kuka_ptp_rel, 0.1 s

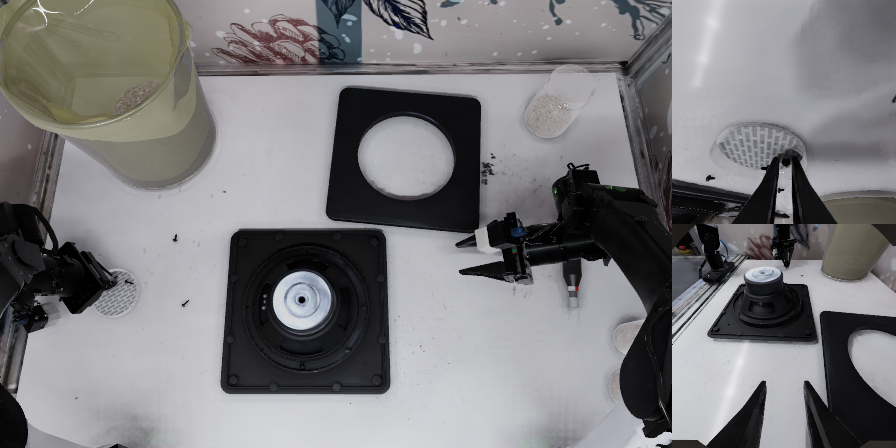R joints -6 118 77 -67 -60 -109, 335 -193 98, -5 88 -48, 100 6 0, 41. L joints 26 108 64 -43 15 -106, 316 412 18, 15 -19 -97, 75 66 -1, 15. Camera 147 2 848, 31 1 -95, 0 -100 -1

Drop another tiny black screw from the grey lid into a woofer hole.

R: GRIP(40.4)
L: PTP_REL {A1 -0.02, A2 0.03, A3 -0.01, A4 0.07, A5 0.01, A6 -0.01}
L: GRIP(14.0)
